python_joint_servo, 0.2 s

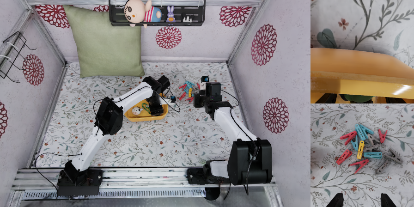R joints 2 79 48 -17 -2 0, 370 -285 137, 68 5 -73, 6 -100 -1, 46. L joints -44 148 133 -72 6 35, 358 -58 24, -1 -11 -99, -98 -19 4, 63. Camera -108 -36 890, 51 -2 -86, -1 -100 1
right.servo_j([0.036, 1.373, 0.831, -0.297, -0.027, 0.002])
right.gripper.move(0.046)
left.servo_j([-0.763, 2.586, 2.318, -1.252, 0.100, 0.605])
left.gripper.move(0.063)

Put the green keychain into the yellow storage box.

left.servo_j([-0.765, 2.502, 2.419, -1.318, 0.103, 0.605])
left.gripper.move(0.064)
